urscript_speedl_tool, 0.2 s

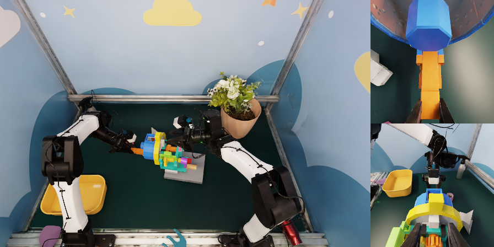R -52 653 461, -96 25 15, 15 -2 99, 37. L -250 800 493, 72 68 -12, -16 0 -99, 22. Camera 898, 0 77 63, 100 0 0

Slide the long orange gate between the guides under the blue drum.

speedl(in_tool([0.000, 0.000, 0.000, 0.00, 0.00, 0.00]), a=5) # right
rq_move(159) # right
speedl(in_tool([0.015, 0.000, 0.021, 0.00, 0.00, 0.00]), a=5) # left
rq_move(207) # left
